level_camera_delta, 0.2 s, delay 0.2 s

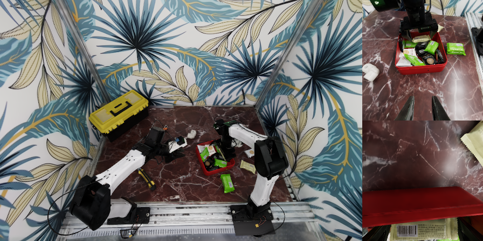R 279 846 421, 14 99 -9, 29 -13 -95, 85. L 19 722 361, 83 55 14, 18 -2 -98, 22. Camera 895, 2 78 62, 100 -2 0

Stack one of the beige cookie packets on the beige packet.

R500502502501500500501 L500500500500500500501
